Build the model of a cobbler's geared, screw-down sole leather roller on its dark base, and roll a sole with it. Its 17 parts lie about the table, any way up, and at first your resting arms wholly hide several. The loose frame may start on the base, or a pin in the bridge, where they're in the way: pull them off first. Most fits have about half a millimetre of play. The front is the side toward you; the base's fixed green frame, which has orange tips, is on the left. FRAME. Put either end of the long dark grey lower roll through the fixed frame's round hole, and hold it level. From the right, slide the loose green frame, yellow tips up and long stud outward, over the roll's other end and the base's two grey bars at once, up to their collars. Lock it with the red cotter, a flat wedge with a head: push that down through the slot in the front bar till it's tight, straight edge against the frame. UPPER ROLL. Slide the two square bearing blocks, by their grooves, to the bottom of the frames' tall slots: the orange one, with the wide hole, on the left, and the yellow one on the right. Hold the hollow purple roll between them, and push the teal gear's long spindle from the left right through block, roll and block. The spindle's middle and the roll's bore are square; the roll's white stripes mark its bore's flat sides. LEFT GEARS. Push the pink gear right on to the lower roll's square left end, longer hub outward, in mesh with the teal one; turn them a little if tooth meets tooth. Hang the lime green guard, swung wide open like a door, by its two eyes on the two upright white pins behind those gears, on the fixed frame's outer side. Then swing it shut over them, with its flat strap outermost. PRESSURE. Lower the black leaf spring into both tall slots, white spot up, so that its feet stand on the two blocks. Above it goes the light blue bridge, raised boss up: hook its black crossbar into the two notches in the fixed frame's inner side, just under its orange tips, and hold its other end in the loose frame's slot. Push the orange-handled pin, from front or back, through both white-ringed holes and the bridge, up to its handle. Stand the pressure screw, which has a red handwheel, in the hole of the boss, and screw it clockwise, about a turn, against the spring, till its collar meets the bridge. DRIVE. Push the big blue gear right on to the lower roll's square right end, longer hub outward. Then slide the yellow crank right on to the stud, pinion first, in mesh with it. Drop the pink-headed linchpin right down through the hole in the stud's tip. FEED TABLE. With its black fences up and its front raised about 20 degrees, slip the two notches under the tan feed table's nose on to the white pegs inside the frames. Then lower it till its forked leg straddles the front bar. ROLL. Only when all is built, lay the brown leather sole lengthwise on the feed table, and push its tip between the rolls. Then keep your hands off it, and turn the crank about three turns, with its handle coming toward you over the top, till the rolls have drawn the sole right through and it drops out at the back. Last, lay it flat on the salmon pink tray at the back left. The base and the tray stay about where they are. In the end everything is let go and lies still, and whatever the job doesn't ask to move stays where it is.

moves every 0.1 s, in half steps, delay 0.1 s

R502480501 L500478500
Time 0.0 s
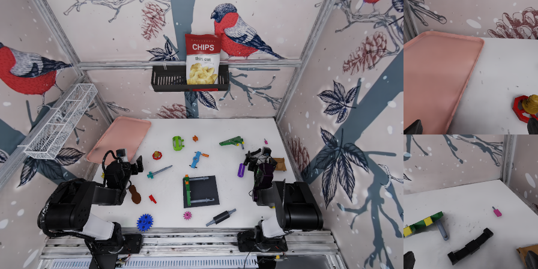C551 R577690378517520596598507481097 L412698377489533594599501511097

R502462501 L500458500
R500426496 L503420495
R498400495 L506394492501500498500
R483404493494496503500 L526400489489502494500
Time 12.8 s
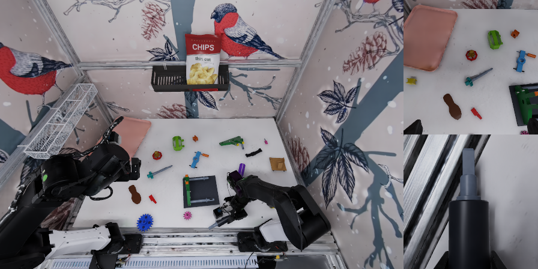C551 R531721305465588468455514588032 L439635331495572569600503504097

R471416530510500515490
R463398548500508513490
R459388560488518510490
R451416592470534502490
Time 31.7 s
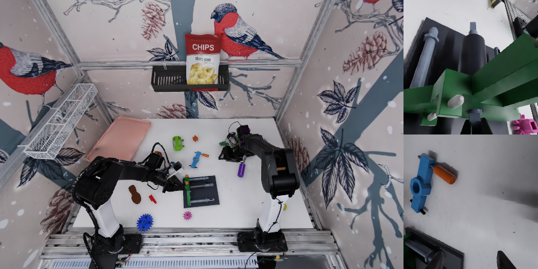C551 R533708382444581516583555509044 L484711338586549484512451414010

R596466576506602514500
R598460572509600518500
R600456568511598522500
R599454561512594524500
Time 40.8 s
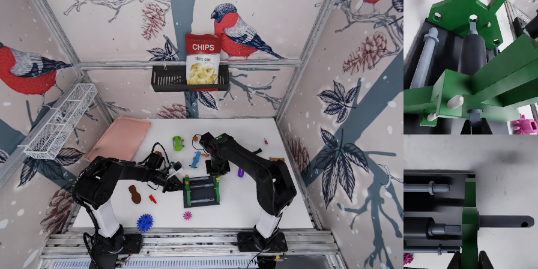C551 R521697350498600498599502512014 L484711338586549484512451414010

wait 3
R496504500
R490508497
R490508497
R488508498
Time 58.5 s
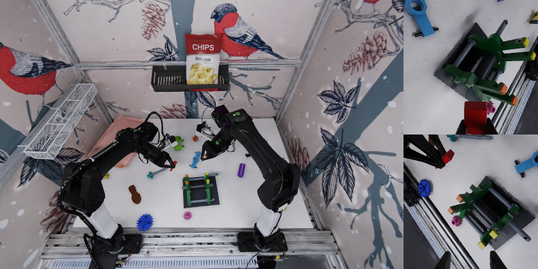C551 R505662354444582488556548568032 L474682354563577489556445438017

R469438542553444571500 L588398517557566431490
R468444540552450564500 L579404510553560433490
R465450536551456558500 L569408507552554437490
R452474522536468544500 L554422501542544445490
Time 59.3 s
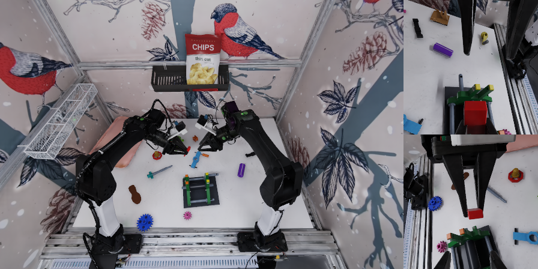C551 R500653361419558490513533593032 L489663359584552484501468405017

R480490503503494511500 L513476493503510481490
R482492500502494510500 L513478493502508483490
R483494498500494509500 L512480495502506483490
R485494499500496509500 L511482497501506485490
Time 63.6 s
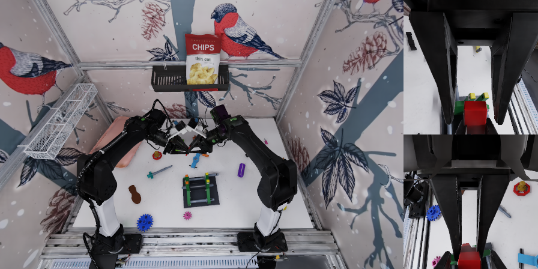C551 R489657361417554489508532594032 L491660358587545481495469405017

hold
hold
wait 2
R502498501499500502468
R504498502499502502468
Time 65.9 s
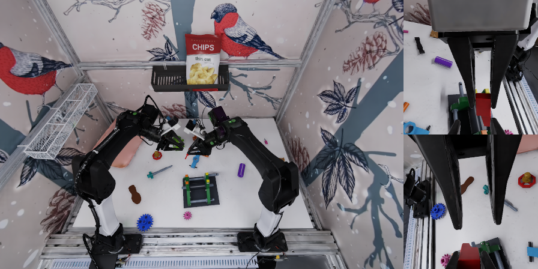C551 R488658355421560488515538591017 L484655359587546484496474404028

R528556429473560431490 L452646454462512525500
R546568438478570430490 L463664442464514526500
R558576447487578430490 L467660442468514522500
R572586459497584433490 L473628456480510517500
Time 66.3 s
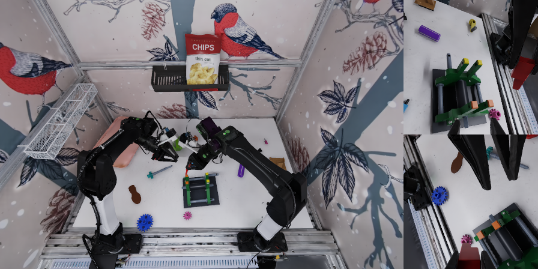C551 R490664341439579494545541579017 L477672353581551472495458409028

R577590466508588438490 L478602468487508511500
R585594480521590448490 L484568483492506507500
R586594491532592456490 L489542494495504504500
R585588506545590467490 L492530498494502503500
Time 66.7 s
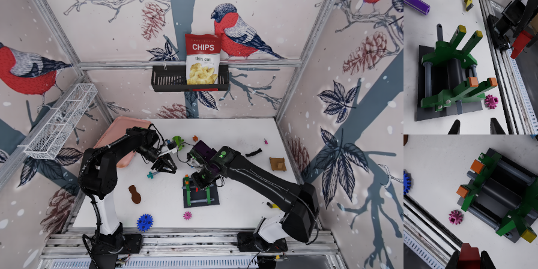C551 R501680329467594507579523557017 L475684347578553466493453412028

R581580518554588479490 L492528498492502503500
R568572529546578486490 L493526496491502504500
R555562538536570492490 L491526495489500503500
R523548546522550496490 L494522494491500504500
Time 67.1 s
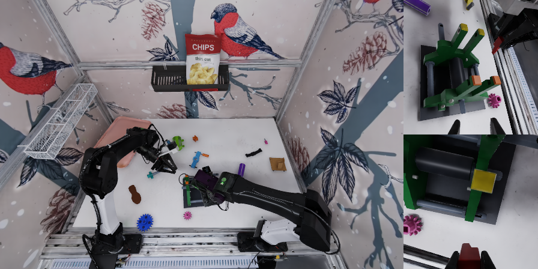C551 R515695324489596528596503528017 L475686348578553466493454411028

R505546541511532497490 L495512493492500503500
R497532535508518497490 L498504495
R501518528509510496490 L498500495
R504506518511506497490 L500498496
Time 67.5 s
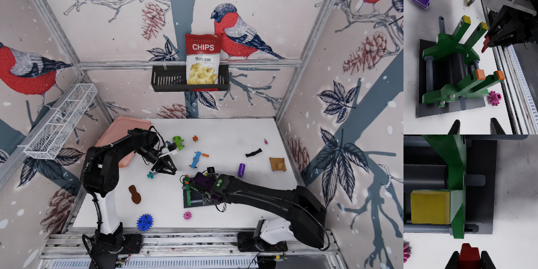C551 R516701328494595530599502514017 L474688347577553465493452413028

R505504516509504496490
R506504514509504496490
R508504515509504496490
R509506514509504496490
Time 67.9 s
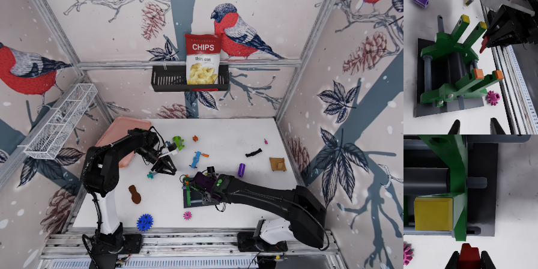C551 R515701328493595531599503513017 L474688347577553464493451413028

R508504511507502495490
R506502510505502496490
R503500506
hold
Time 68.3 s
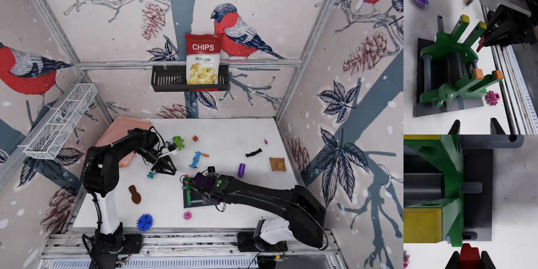C551 R516702330496594534599501512017 L474688347577553464493451413028

hold
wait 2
R498502499
R498508499
R497512501
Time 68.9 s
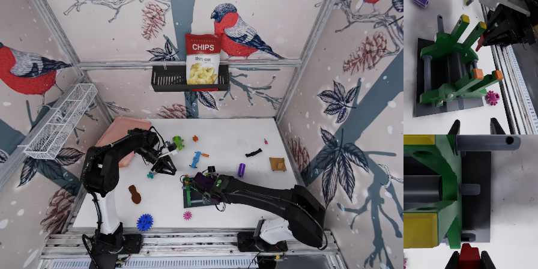C551 R517702330496594535599500511017 L474688347577553464493451413028

R498516499
R501516498
R501514498
R501512498
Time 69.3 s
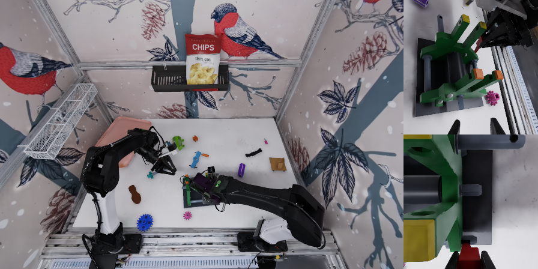C551 R516704330496594535599500511017 L474688347577553464494450413028

R501512498
R499514497503498499490
R496514498507498499490
R498514495515498501490
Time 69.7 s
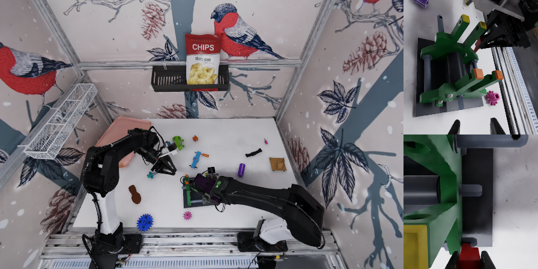C551 R517705330496593536599500511017 L474688347577553464494450413028

R499514493519498503490
R503514486520498504490
R502510483522498505490
R499512484513498505490
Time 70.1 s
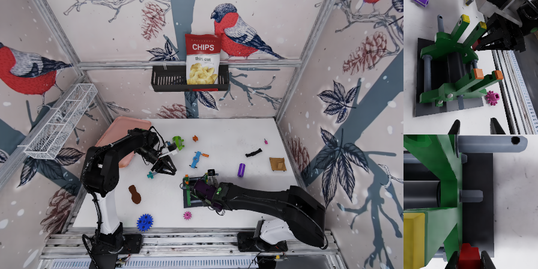C551 R516707331495588546599500512017 L474688347577553464494450413028

R499514486507500504490
R498514487
R499518486
R498522487
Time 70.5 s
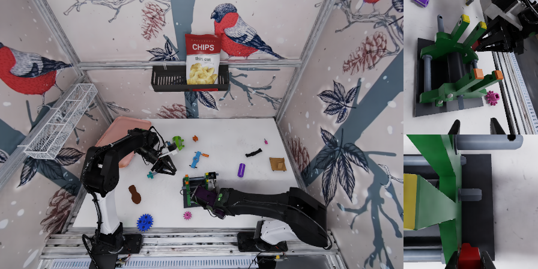C551 R517708331494585552599501511017 L474688347577553464494450413028

R498522487496496500490
R498522487494496499490
R496522486494496499490
R496522486494496499490
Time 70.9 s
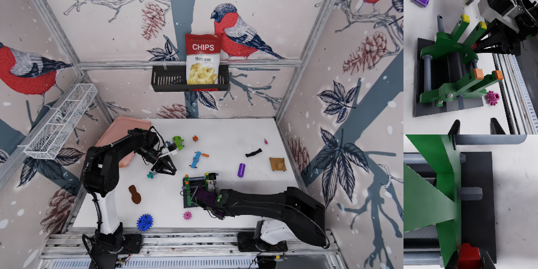C551 R517709331494585552599501510017 L474688347577553464494450413028

R497520485494496499490
R497520485494496499490
R499520486494496499490
R499520486494496499490
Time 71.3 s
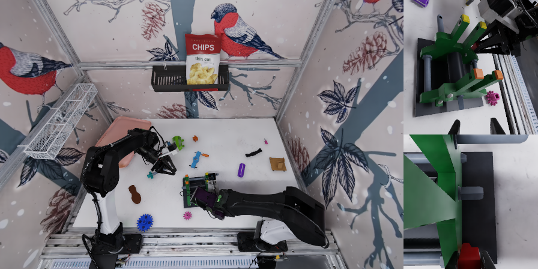C551 R516710331494585553599500511017 L474688347577553464494450413028

R499520486493496501490
R499520486493496501490
R499520486493496501490
R500500500500500500490
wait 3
R499488497
R499476497
R499464497
R498452499
R498454499488498501490
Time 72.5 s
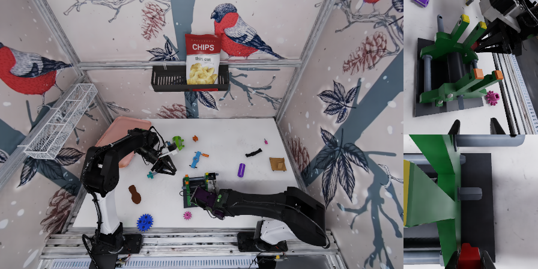C551 R516708331495585553599500511017 L474688347577553464494450413028

R501460498474498498490
R503470495462496496490
R500478487455492495490
R501494478463488494490
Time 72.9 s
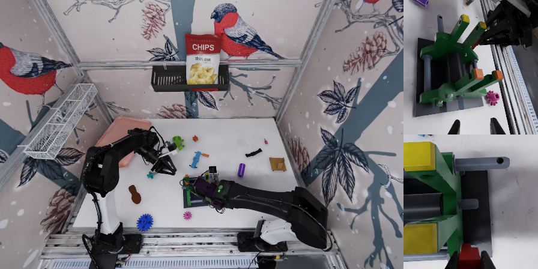C551 R516701333495589546600502507017 L474688347577553464494450413028

R502504471473488495490
R501510473482490495490
R497514480488492498490
R496516486491492500490
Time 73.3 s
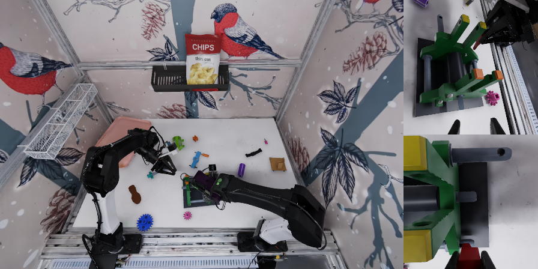C551 R517702332497593536600500508017 L474688347577553464494450413028

R495514488493494501490
R495512488493494501490
R495510488493494501490
R495508488495494502490
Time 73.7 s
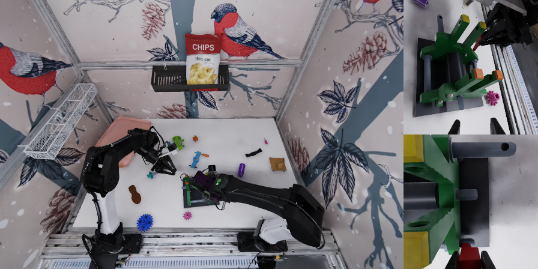C551 R517703332497594535600500509017 L474688347577553464494450413028

R497506489496494500490
R497506489496494500490
R497504492496496500490
R498504495
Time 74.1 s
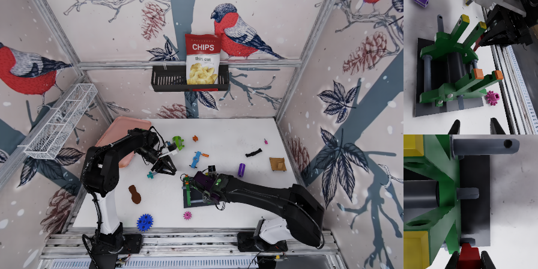C551 R517703331497594534600500510017 L474688347577553464494450413028

R500502496
hold
hold
hold
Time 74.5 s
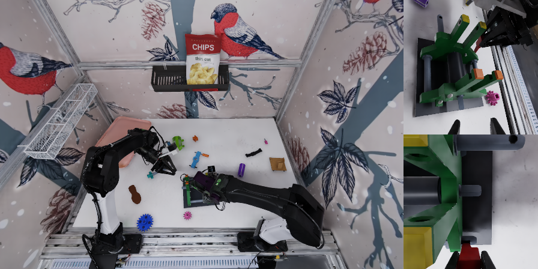C551 R517703330496594533599501511017 L474688347577553464494450413028

hold
R500504496
R499508493500498500490
R499508493
R496504495
R493498501
R492496503
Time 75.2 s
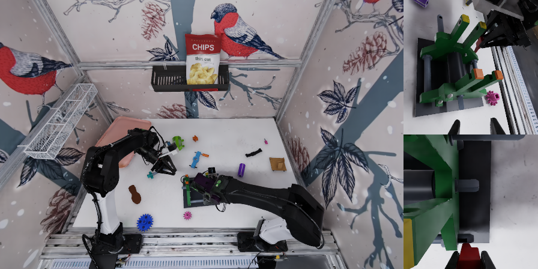C551 R517705329497595532599499512017 L474688347577553464494450413028

R493496501
R493496501
R493496501
R495496502
R496498503
hold
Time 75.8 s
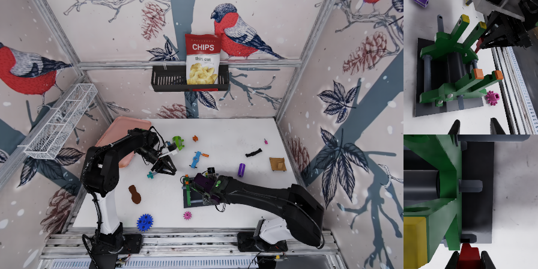C551 R517705329496594533599500512017 L474688347577553464494450413028

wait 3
R501498503
R503498506
R503498506
R502498505
R503498504
R503498504
R503498504
R503498504
hold
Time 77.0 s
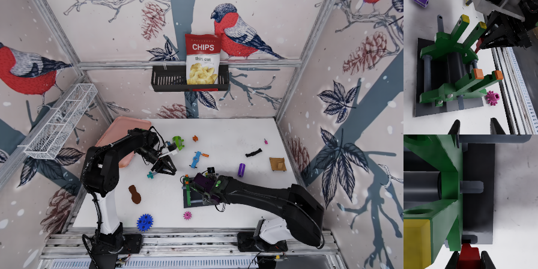C551 R516705330496594533599500512017 L474688347577553464494450413028

hold
hold
hold
hold
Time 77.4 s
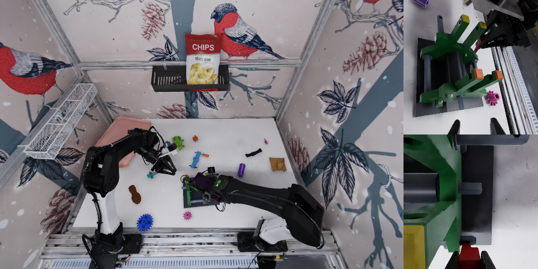C551 R517705330496594533599500512017 L474688347577553464494450413028

R496498498
R497498496
R497500496
R496504498
R498506499
R498508499
R501512498503502499490
R501516498505502498490
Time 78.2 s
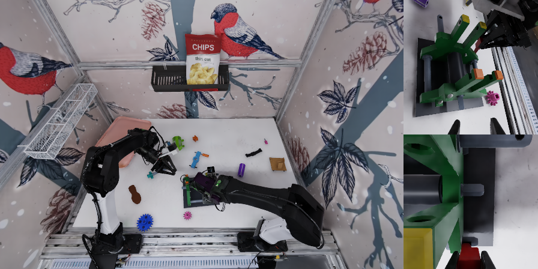C551 R516705330495594533599501512017 L474688347577553464494450413028

R503520495516500499490
R504518493525500500490
R505514491529500502490
R503520495518502500490
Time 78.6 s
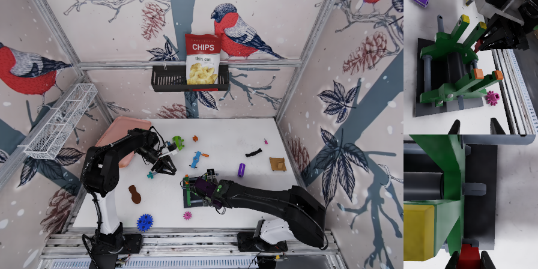C551 R516706330493591541599501515017 L474688347577553464494450413028

R504524497509504500490
R503524499
R503526499
R501532498
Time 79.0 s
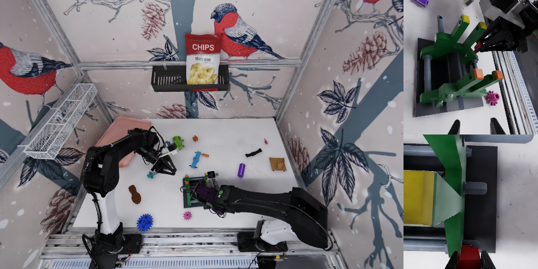C551 R516707329492589545599501515017 L474688347577553464494450413028

R501530498
R500500500500500500490
R500500500
hold
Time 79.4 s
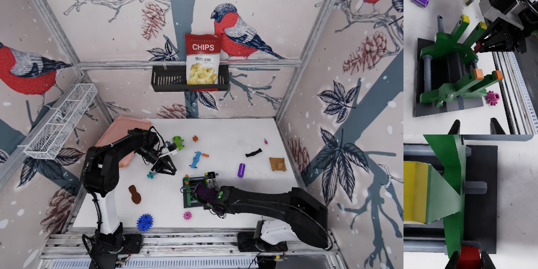C551 R516707329492589546599501514017 L474688347577553464494450413028

hold
R500504496499502497490
R504508493500502496490
R504506493
R506506494
R505512496
R505518496
R504524497
R502528496502504496490
R501532498
R500536500
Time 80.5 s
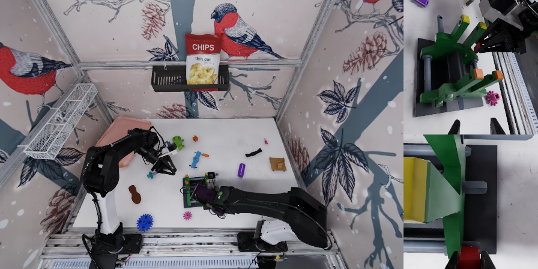C551 R516708329493588546599501514017 L474688347577553464494450413028

R500532500
R500526500
R500524500
R500524500
R500524500
R502524501
R500524500
R500524500
R500512500500502500514
R500502500500500500514
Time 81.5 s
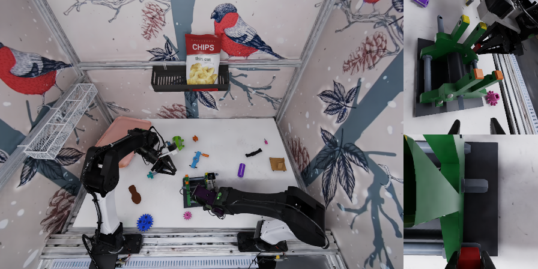C551 R516709329493588546599500514017 L474688347577553464494450413028

R500502500500500500512
hold
R502486488
R502468479
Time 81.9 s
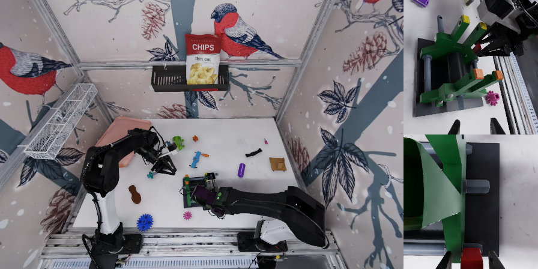C551 R516709329493588546599501514029 L474688347577553464494450413028

R496436478
R488410485499500502500
R477382506497500501500
R475366521495498497500
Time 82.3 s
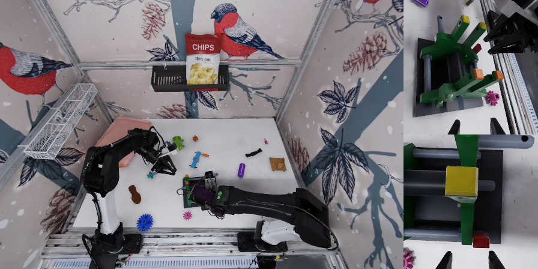C551 R512699327490588546599503516029 L474688347577553464494450413028

R463370544491490495507
R457390561489482492507
R449448588488472489508
R435490606489464492500
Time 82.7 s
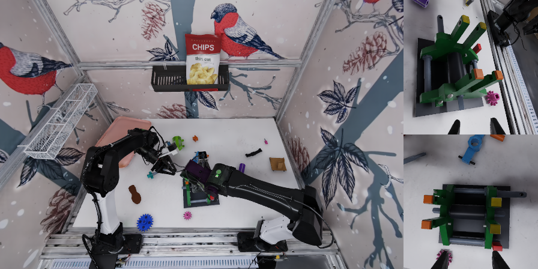C551 R503676337483587546598510518037 L474688347577553464494450413028

R433530623493458496506
R425544634500456504500
R429548643508454511506
R430546653516456517500
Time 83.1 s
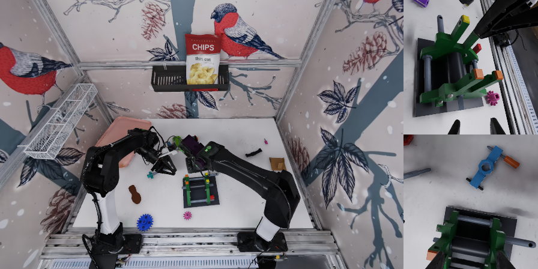C551 R496681357481590538595507530044 L474688347577553464494450413028

R443546660522456518500
R453548663526456518500
R469552665531456519500
R481552664534458518500
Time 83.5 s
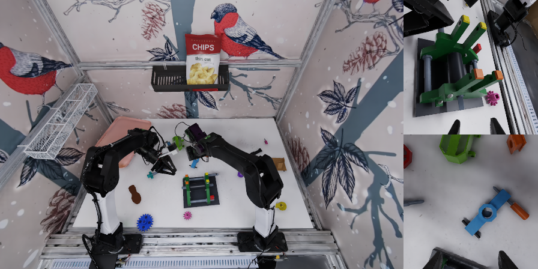C551 R493692381470587539588510546047 L474688347577553464494450413028

R498554662539458516500
R506552659543460513500
R508550642544462512500 L488494489503502499500
R507548628542466511500 L475486478505502498500
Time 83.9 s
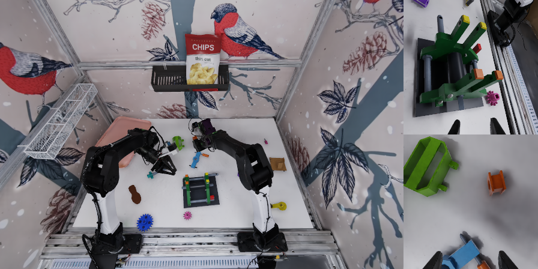C551 R498705405461581544581507559047 L474688347577553464493451413028

R483540593534472509500 L468482470506502497500
R463536566525478509500 L464476465506502497500
R458516541517484507500 L476482474
R461502522511488508500 L485492481
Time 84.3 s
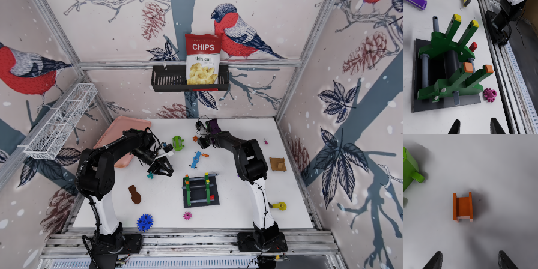C551 R501714418456575549575500566047 L471685344578553466492455411028

R471494512508492506500 L491498484
R475496509508494506500 L491502486
R476498508506494506500 L491502486
R477498506506494506500 L493500487
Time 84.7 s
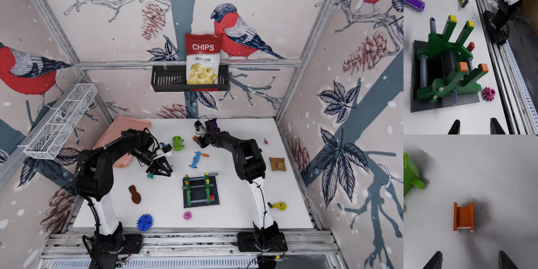C551 R499713420454573551573499568047 L470685344578552466491456411028

R480502503503494504500 L494500490
R487506502 L495498493
R495506502 L495498497
hold
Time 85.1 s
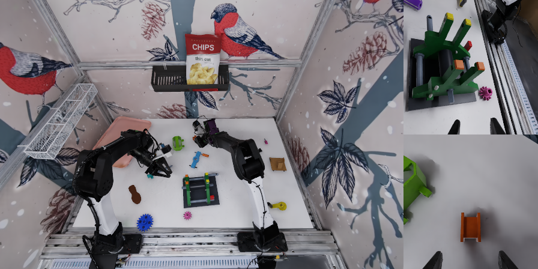C551 R496713420451571551571499570047 L469684342578552465491454412028

hold
hold
hold
R496512507
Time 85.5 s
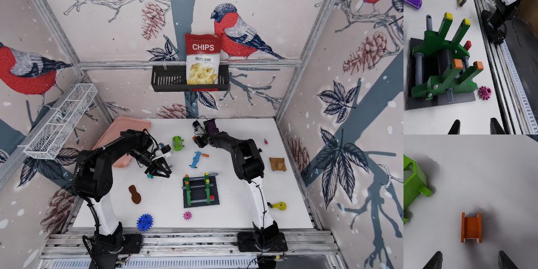C551 R496713420451571551571499570047 L469684342578552465491454412028

R491520513499502502500
R490526515
R489528512
R488520510
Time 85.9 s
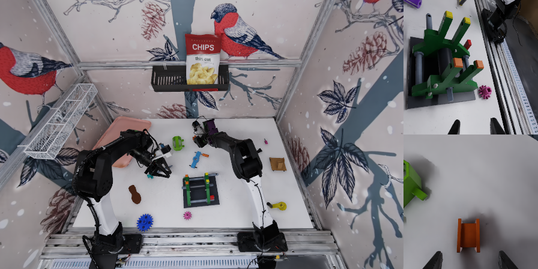C551 R495716422451571551571499570047 L469684342578552465491454412028

R487512511
R488508510
R491508509
R492512507
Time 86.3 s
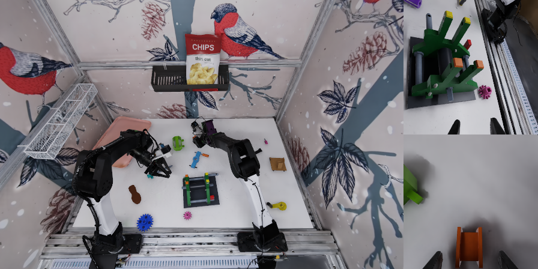C551 R493719424451571551571499571047 L469684342578553465491454412028

R494514508
R495512504
R496508503
R500504500
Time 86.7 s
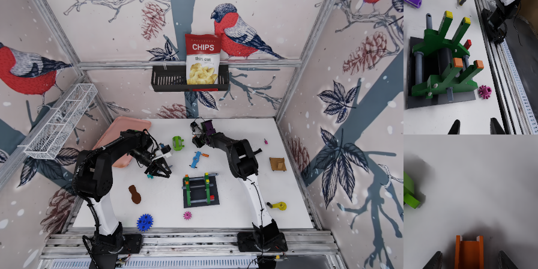C551 R492720425450571550571499571047 L469684342578553465491454412028

hold
hold
R500502500497504501489
R500502500498504499489
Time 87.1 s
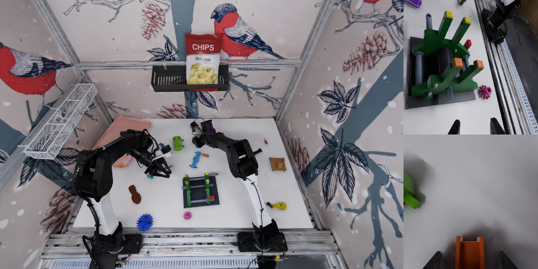C551 R492720425450571550571499571045 L469684342578553465491454412028

R500502500498504499493
R503504499
R504506500
R504506500
